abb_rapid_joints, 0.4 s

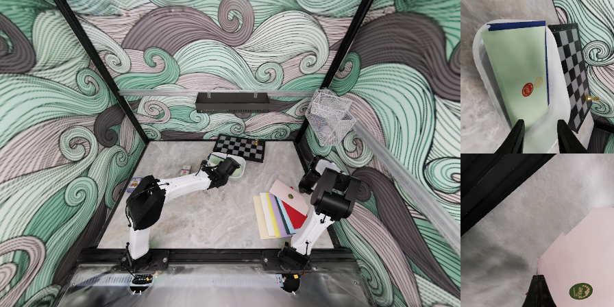R joints -28 117 80 -57 -1 99, 317 -467 29, -4 4 -100, -80 59 6, 0. L joints -49 118 88 -21 -36 -101, 412 -22 124, 77 0 -63, 57 -43 70, 36. Camera -59 -63 801, 65 0 -76, 0 -100 0
T_ROB_R: MoveAbsJ [-27.6,116.6,80.3,-57.5,-0.6,99.2], vmax, fine, tool0;
T_ROB_R: g_MoveTo 0.0;
T_ROB_L: MoveAbsJ [-48.5,118.4,87.5,-21.2,-35.9,-101.2], vmax, fine, tool0;
T_ROB_L: g_MoveTo 35.9;

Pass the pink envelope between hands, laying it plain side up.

T_ROB_R: MoveAbsJ [-27.7,116.4,79.3,-57.1,-0.5,98.9], vmax, fine, tool0;
T_ROB_L: MoveAbsJ [-58.1,124.7,89.5,3.3,-24.9,-103.2], vmax, fine, tool0;
T_ROB_L: g_MoveTo 44.4;
